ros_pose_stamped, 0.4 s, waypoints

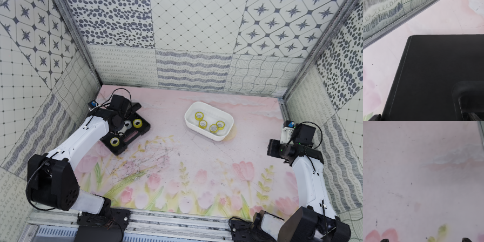R 305 -386 150, 55 -8 -83, -14 -99 0, 55. L 331 357 170, 37 56 -75, 80 -60 -5, 74. Camera -106 -6 886, 57 4 -82, 9 -100 1
right_pose: {position: {x: 0.3055, y: -0.3864, z: 0.1500}, orientation: {x: 0.955, y: -0.068, z: 0.289, w: 0.023}}
right_gripper: {position: 0.0554}
left_pose: {position: {x: 0.3312, y: 0.3566, z: 0.1701}, orientation: {x: -0.839, y: -0.411, z: -0.307, w: 0.182}}
left_gripper: {position: 0.0744}

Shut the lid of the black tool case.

right_pose: {position: {x: 0.3055, y: -0.3864, z: 0.1501}, orientation: {x: 0.954, y: -0.068, z: 0.290, w: 0.023}}
right_gripper: {position: 0.0557}
left_pose: {position: {x: 0.3145, y: 0.3282, z: 0.1330}, orientation: {x: -0.796, y: -0.422, z: -0.380, w: 0.210}}
left_gripper: {position: 0.0709}
